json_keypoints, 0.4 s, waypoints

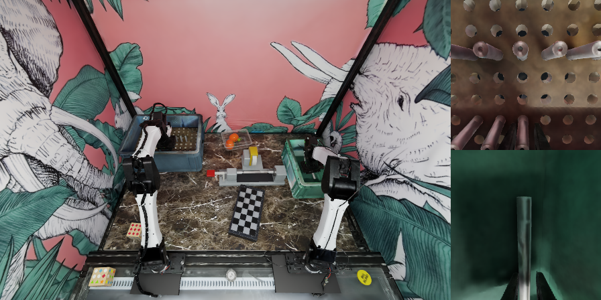R 438 -444 21, 13 -41 -90, 0 -91 41, 18. L 526 347 118, 31 0 -95, 2 -100 0, 19. Camera -120 43 879, 64 0 -77, 0 -100 0
{"right": {"points": [422.9, -394.4, 129.6, 438.0, -426.4, 13.4, 438.1, -460.6, 28.9]}, "left": {"points": [488.6, 346.6, 232.3, 526.7, 327.4, 118.4, 526.1, 366.8, 118.4]}}

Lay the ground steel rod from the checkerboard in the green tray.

{"right": {"points": [422.1, -393.6, 130.5, 436.0, -424.7, 14.0, 436.4, -458.6, 28.9]}, "left": {"points": [488.3, 347.6, 234.5, 526.4, 330.8, 120.6, 525.9, 365.3, 120.6]}}
